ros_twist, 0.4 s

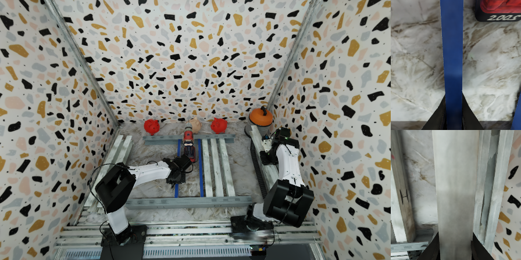R 246 -428 165, 24 -9 -97, -5 -100 8, 34. L 250 54 29, 25 -1 -97, -6 -100 0, 16. Camera -144 -22 891, 67 -5 -74, -9 -100 -1

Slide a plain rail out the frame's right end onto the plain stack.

right_twist: {linear: {x: -0.032, y: -0.217, z: -0.002}, angular: {x: 0.01, y: -0.02, z: -0.13}}
right_gripper: {position: 0.000}
left_twist: {linear: {x: 0.000, y: 0.000, z: 0.000}, angular: {x: 0.00, y: 0.00, z: 0.00}}
left_gripper: {position: 0.000}
